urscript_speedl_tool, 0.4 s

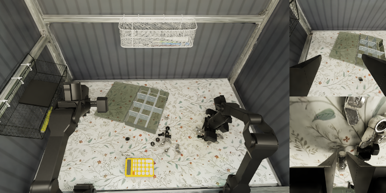R 335 871 468, -28 96 8, -26 0 -96, 19. L -242 595 459, 0 65 76, 100 -1 1, 86. Camera 887, 0 77 63, 100 0 0

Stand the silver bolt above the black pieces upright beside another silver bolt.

speedl(in_tool([0.000, -0.001, 0.003, 0.01, 0.00, 0.02]), a=5) # right
rq_move(240) # right
speedl(in_tool([0.000, 0.000, 0.000, 0.00, 0.00, 0.00]), a=5) # left
rq_move(0) # left
